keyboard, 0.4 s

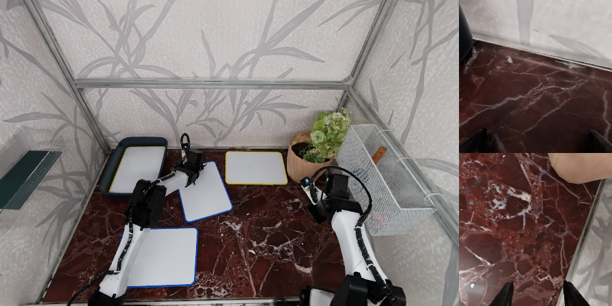R 342 737 430, 14 85 51, 83 -38 40, 44. L -194 873 758, -28 52 81, 95 -1 33, 84. Camera 888, 2 73 69, 100 -2 0

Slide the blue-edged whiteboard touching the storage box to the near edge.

L> s11 k1 q1
